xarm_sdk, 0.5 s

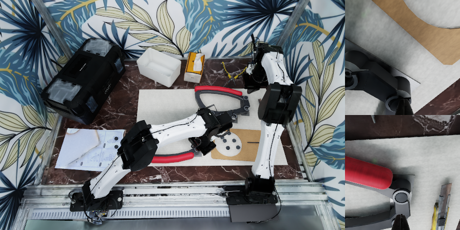R 456 -380 85, -2 0 -100, -6 -100 0, 0. L 189 -117 49, -2 1 -100, -83 -56 1, 0. Camera -114 6 887, 49 -1 -87, -4 -100 -1
right.set_servo_cartesian([456.3, -380.0, 84.9, -179.8, 1.0, -3.5])
right.set_gripper_position(0)
left.set_servo_cartesian([188.6, -117.2, 49.2, 179.3, 0.8, -56.0])
left.set_gripper_position(0)

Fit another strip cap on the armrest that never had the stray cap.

right.set_servo_cartesian([456.9, -380.1, 84.9, -179.9, 0.9, -3.5])
left.set_servo_cartesian([190.6, -120.3, 78.3, 179.5, -0.4, -56.0])
